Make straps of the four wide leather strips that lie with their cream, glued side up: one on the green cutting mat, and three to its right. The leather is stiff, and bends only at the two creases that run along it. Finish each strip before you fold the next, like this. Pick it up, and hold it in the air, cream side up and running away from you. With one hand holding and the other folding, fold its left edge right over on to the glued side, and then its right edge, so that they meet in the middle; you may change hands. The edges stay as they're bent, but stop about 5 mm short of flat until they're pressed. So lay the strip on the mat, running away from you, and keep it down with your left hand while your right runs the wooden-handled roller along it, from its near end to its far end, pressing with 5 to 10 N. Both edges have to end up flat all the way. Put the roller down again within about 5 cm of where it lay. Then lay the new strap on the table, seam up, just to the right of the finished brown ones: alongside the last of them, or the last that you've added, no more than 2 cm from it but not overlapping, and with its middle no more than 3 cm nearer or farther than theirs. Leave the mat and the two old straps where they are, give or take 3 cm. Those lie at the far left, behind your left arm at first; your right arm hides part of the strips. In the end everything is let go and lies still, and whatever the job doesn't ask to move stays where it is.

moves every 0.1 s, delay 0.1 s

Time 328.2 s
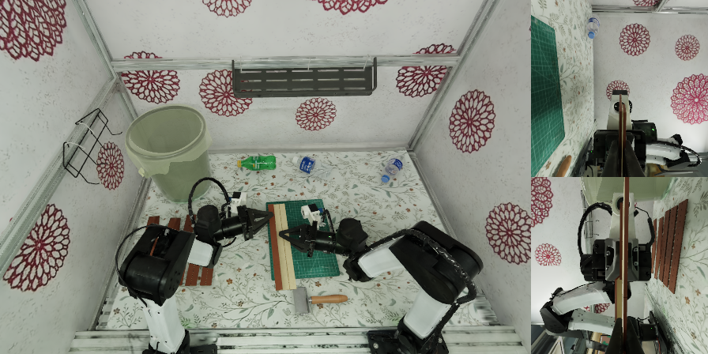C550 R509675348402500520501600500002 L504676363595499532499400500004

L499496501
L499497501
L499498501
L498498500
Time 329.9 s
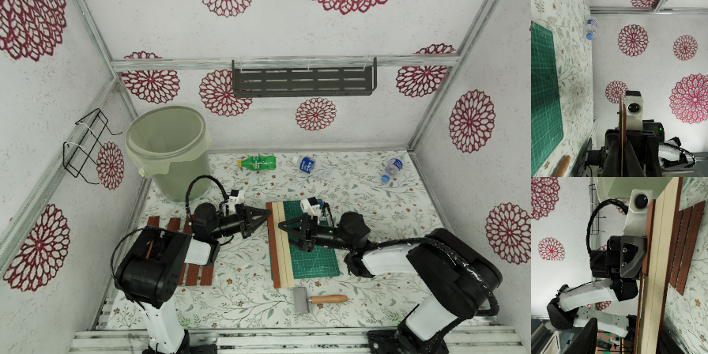C550 R508667347401501517502600506056 L502674363595500532500400499004

R500529496491498465511 L504505500499500507497
R501534494490499463500 L505506500499500507497
R502533493491499462500 L505507500499500508497
R503531490492498462500 L505506500499500508497
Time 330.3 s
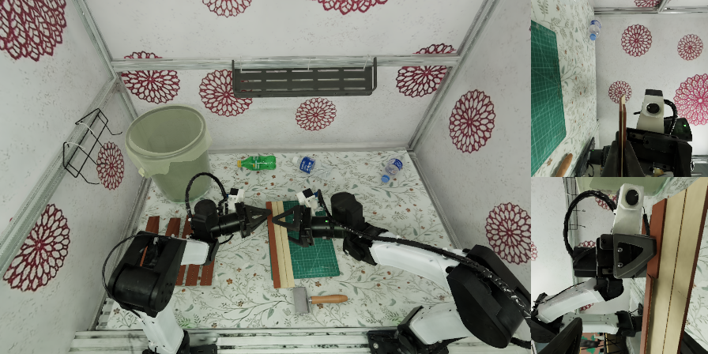C550 R506665347404525514526597504076 L502673363595504532504400500005

R504529489493498463500 L504506501500500508497
R505528489493497465500 L504506501500499508497
R506530490493497465500 L504511501499499508497
R507529490492497467500 L504513501499499508497
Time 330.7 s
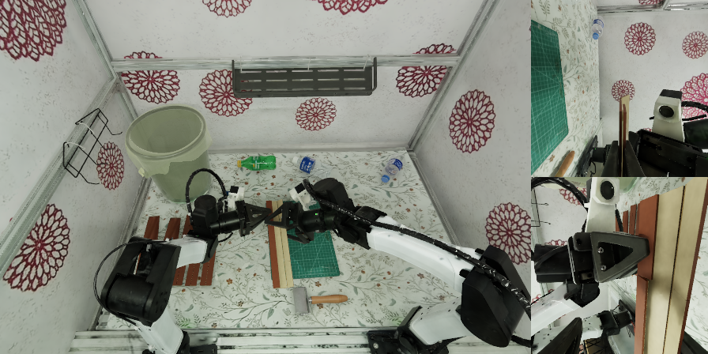C550 R504665347414550512551586503076 L502671363595508531508400500004

R508526490493497469500 L504511502499499508497
R508522490494497472500 L504509502500499507497
R508519490495496474500 L504509502500499507497
R509518490495496476500 L504509502500498507497
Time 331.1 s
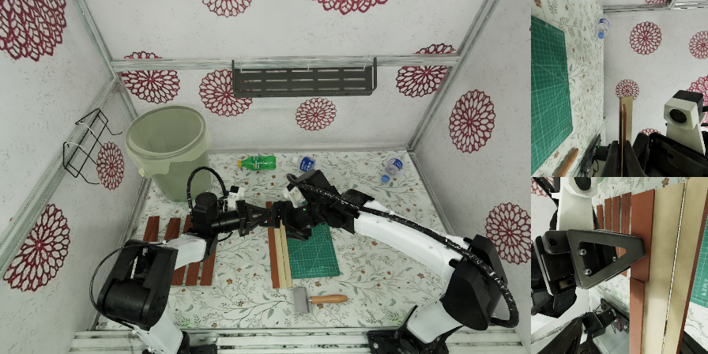C550 R502667347428569509569572502076 L502672363594512531512401501004

R508517490495496477500 L504510502500498507497
R508515490495497479500 L504509502500498507497
R506512490496496481500 L503507501500499505497
R505510490496496483500 L502505501500499505497
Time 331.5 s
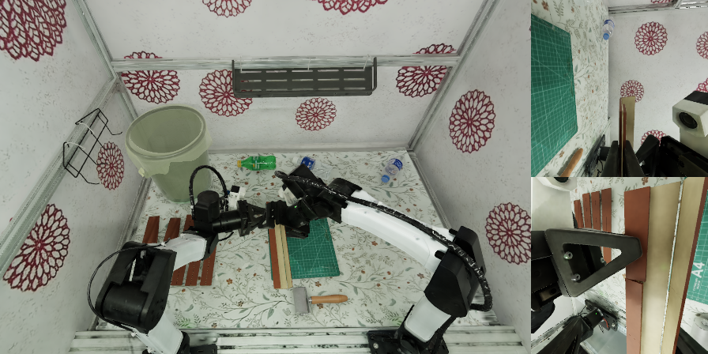C550 R503669347442582506582558502076 L502673363593516531517401501004

R504510490496496484500 L502504501500499504497
R504510490496496484500 L502504501500499504497
R503510490496496485500 L503503500500499503497
R506512489496495483500 L503501500500500503497
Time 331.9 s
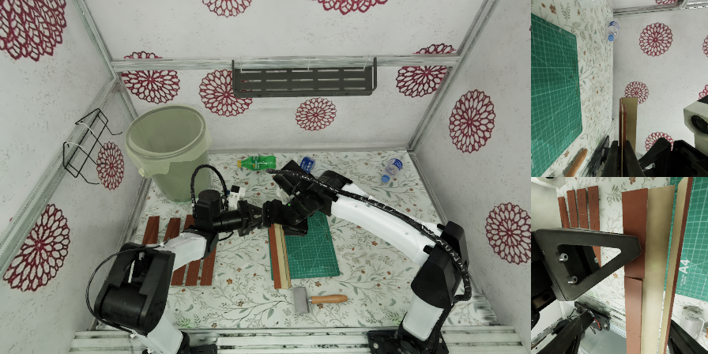C550 R502668348450587505587550503076 L502675363592520533521402501004

R511518488495495480500 L502496500501501502497
R522529488492496473500 L500491501501501501497
R530535488491497469500 L499488503
R531535487491498472500 L499488502
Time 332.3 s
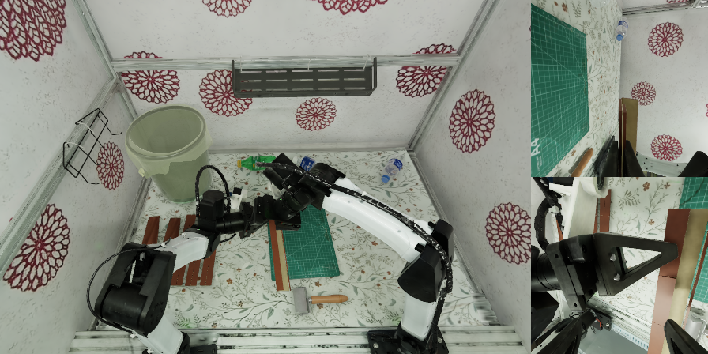C550 R498664349453588506588547508076 L503677363591525532525403503005

R531531485491498476500 L499490501
R529530485492499479500 L499489501
R525528487492499482500 L500490500
R523527488492499483500 L500492500
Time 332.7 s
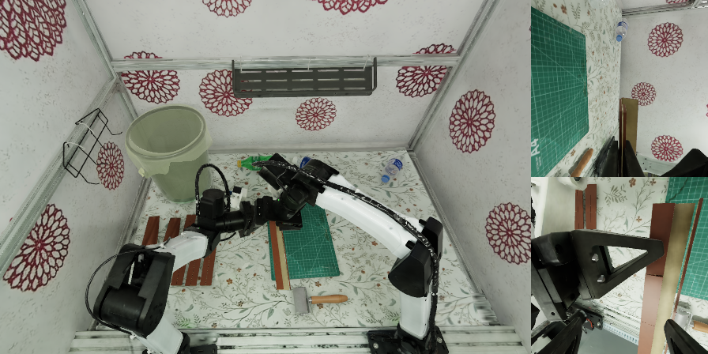C550 R500665348460592505592539508076 L503676363591525533526403502005

R522526488492499484500 L500496499
R520523488493499485500 L500497500
R517515488494500489500
R515512489495500491500 L500498500
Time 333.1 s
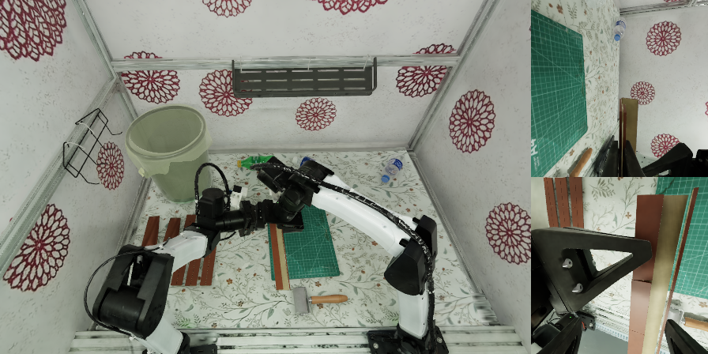C550 R503669347467594502594532508076 L503675363592524532525403501005

R511506491496500494500
R509503494497500496500
R505502496498500498500
R502501498
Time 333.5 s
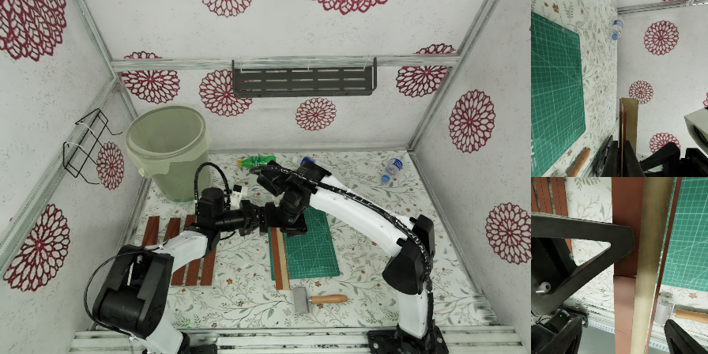C550 R505671345473596499596527507076 L503674363592523532524403501004

hold
hold
hold
hold
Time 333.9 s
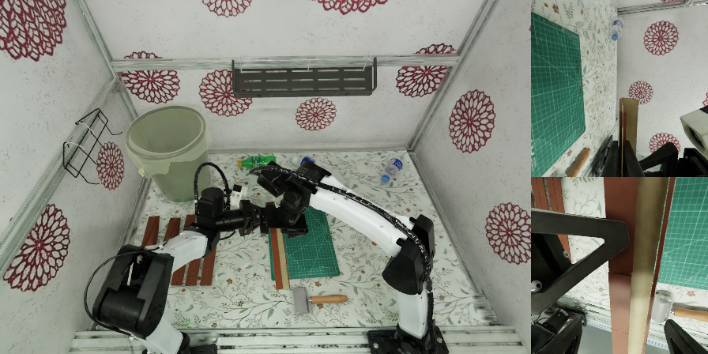C550 R506672345474597498596526507076 L503674363592523532524403501004

hold
hold
R499499501500500501460
R499499501500500501460
R499499501500500501469
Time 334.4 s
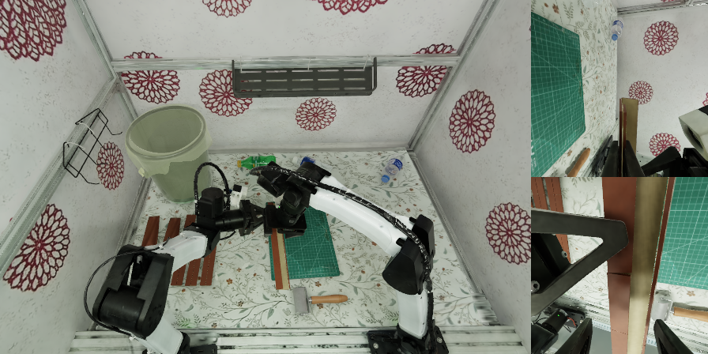C550 R506672345475597498597525507047 L503674363592523532524403501004

R497498500500500502489
R495498500500500503494
R494497499500500503500
R494497500500500503500
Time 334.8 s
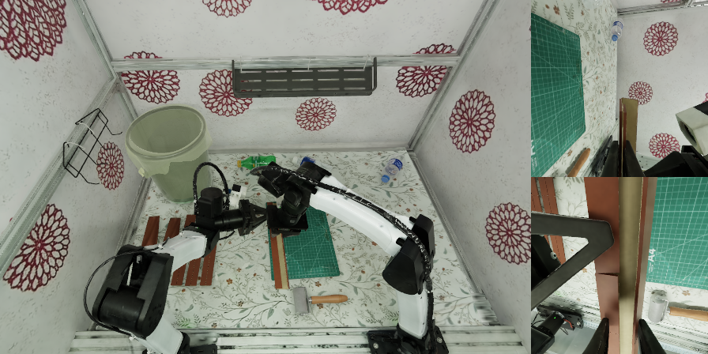C550 R508673345477597499597523507027 L503674363592523532524403501004

R494497500500500503500
R494497500500500503500
R494497500
R495497500
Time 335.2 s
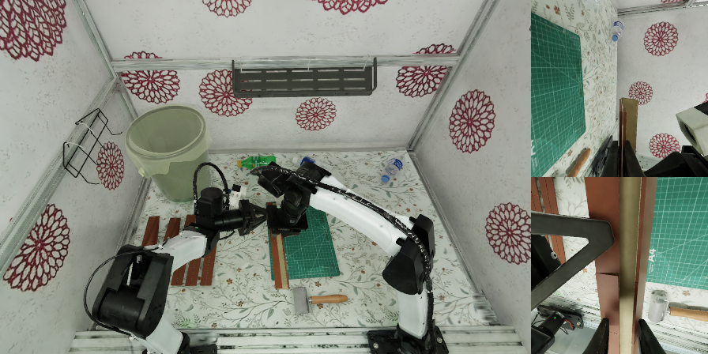C550 R507672345476597499597524507027 L503674363592523532524403501004

R495498500
R498498500
hold
R505500499
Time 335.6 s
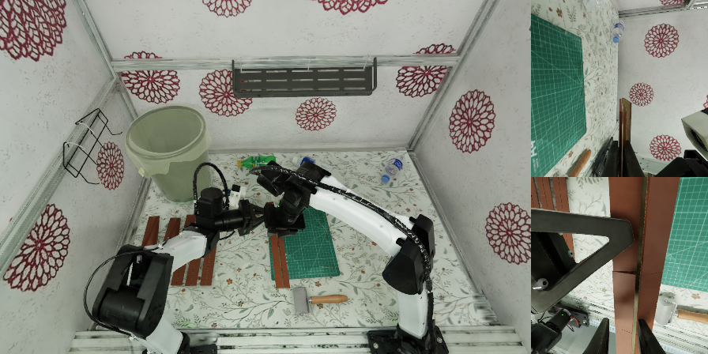C550 R504672345471596498595529508027 L502674364591524533525403501004

R508501500500501496500
R508501500500501496500
R508501500500501496500
R507501500500501497500
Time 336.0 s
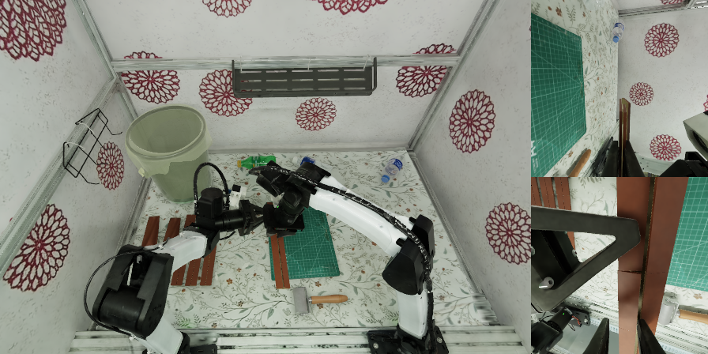C550 R504672345471596498595529508026 L503674364591524533525403501004

R506502501501501497500
R504501502
R503501501
R502500501
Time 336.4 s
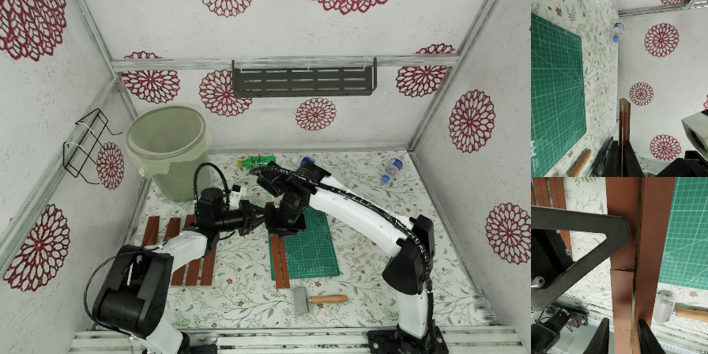C550 R505672345473596498596527507026 L503674363591524533525403501004

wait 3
R500502500
R499504500
R499506500
R498507500
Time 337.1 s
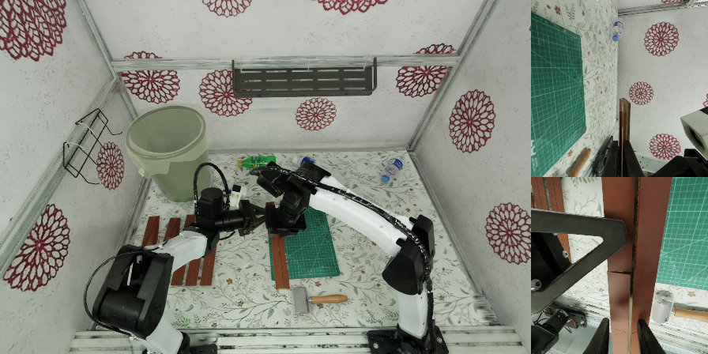C550 R506672345474597498596526507026 L503674363592523532524403501004

R498506500
R498503500
R498502500
R498502500 L500498501
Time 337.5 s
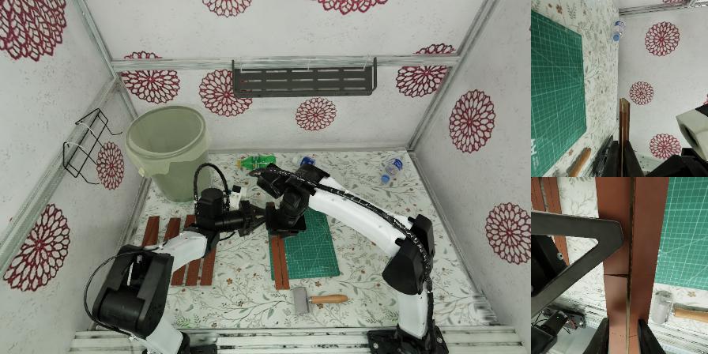C550 R506673345475597498597525507026 L503675363592524532525403502004

R498502500 L500498501
R497502500 L500498501
R497502500 L500498501
R498502500 L500498501
R498501500 L500498501
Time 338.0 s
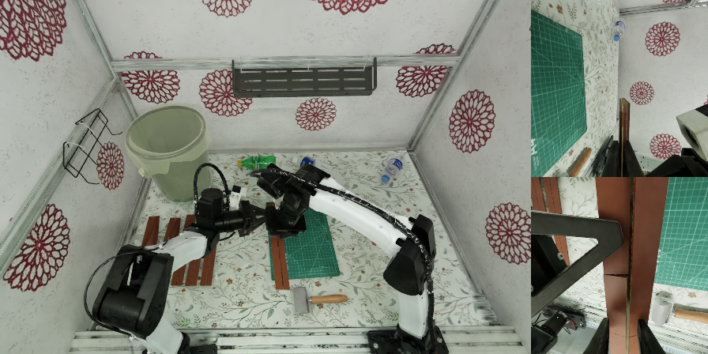C550 R506674345474597498596526507026 L503675363592524532525403502004

R498501500 L500497501
R498501500 L500497501
R498501500 L500497501
R498500500 L500497501
L501497501
L501497501
L501497501
L500497501
L500497501
L500497501
L501498501
L501498501
L501498501
L500498501
L500498501
R503494501500499500540 L500498501
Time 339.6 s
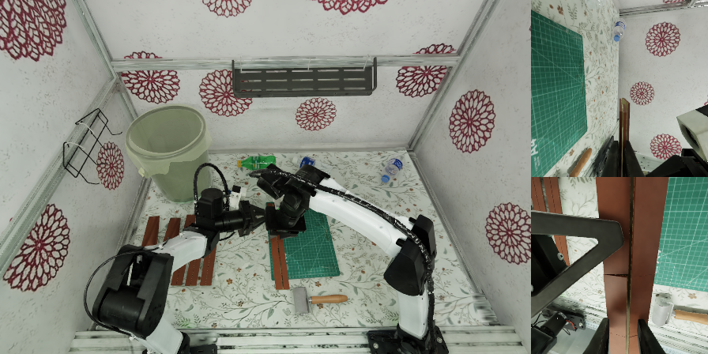C550 R506674345474597499596526507026 L502675363591524533525403502004

R507487501499499500540 L501498501
R511489500499500499525
R514493499498500498505 L499507497
R513502497497500497500 L498511496498499503497
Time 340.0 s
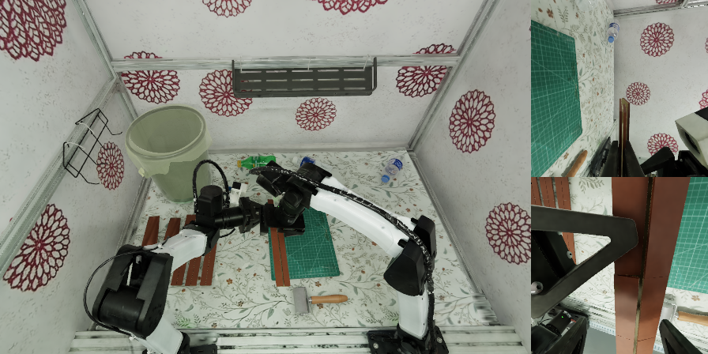C550 R504671346471596501596528508069 L503672364592521533523403500004

R512505497497499497500 L498510496498499503497
R512505497498500497500 L498511496498499503497
R510505498 L498509497498499503497
R508505499 L499506498
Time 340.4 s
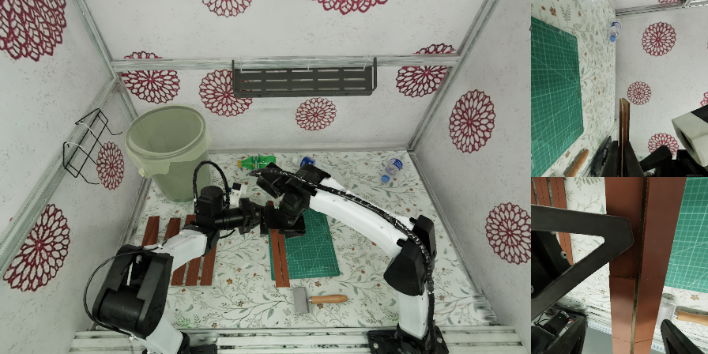C550 R505673345473596499596527508070 L503673364592523532524403501004

R507505499 L500503499
R507505500 L500500500
R507506499
R507503499
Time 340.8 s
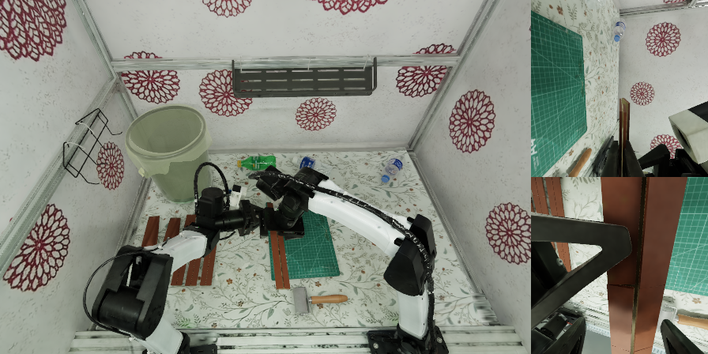C550 R504676345473596499596527508070 L503674363591525533526403502004

R508500499
R508497498
R509497498
R509497498
